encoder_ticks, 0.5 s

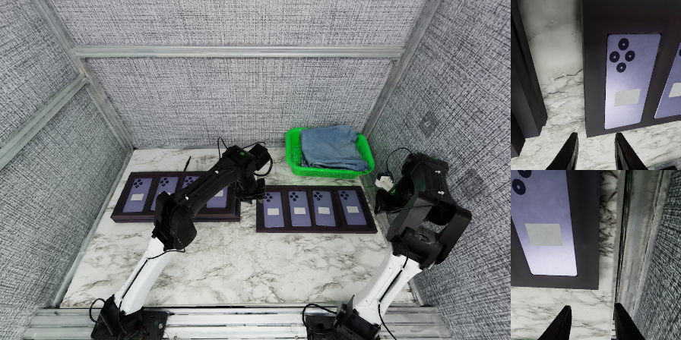R joints -32 124 107 -76 -3 -32, 351 -508 100, -2 7 -100, 0 -100 -7, 39. L joints -39 147 147 -81 10 -41, 386 -48 98, 1 -22 -98, 2 -98 22, 36. Camera -47 -58 800, 64 2 -77, 3 -100 0
1686,3456,3266,1179,2016,1684,39,1603,3725,3718,1127,2161,1582,36

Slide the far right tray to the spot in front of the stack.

1686,3504,3202,1258,2019,1676,40,1606,3783,3693,1169,2167,1574,36
